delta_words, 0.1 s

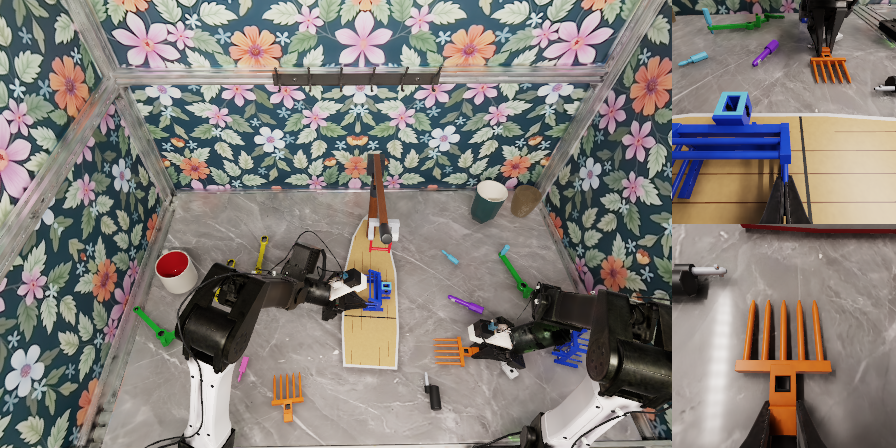R 326 886 338, -69 72 3, 4 0 100, 17. L 61 849 439, 91 41 -5, -6 0 -100, 4. Camera 900, 0 78 63, 100 0 0

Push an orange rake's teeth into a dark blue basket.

R up 12 tipaway 0 close 12 L down 1 tipaway 0 close 4
